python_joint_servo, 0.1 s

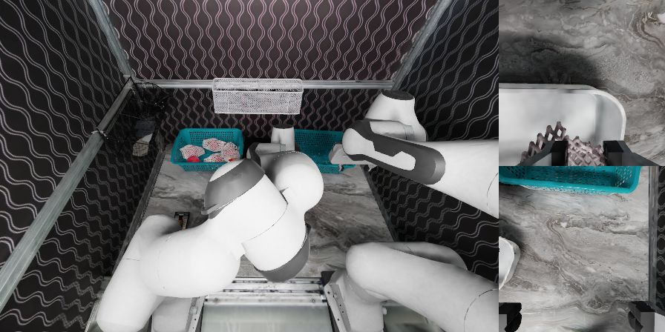R joints 0 -37 0 -158 -1 120 46, 329 -310 319, -2 -1 -100, -2 -100 1, 78. L joints -99 45 62 -118 -59 113 62, 378 -80 128, -28 -6 -96, -34 -93 15, 26. Camera -124 61 886, 63 0 -78, 0 -100 0
right.servo_j([-0.008, -0.652, -0.006, -2.765, -0.013, 2.089, 0.801])
right.gripper.move(0.078)
left.servo_j([-1.733, 0.791, 1.080, -2.056, -1.028, 1.967, 1.089])
left.gripper.move(0.026)

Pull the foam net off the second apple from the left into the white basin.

left.servo_j([-1.700, 0.858, 1.000, -2.075, -1.116, 2.069, 1.178])
left.gripper.move(0.020)
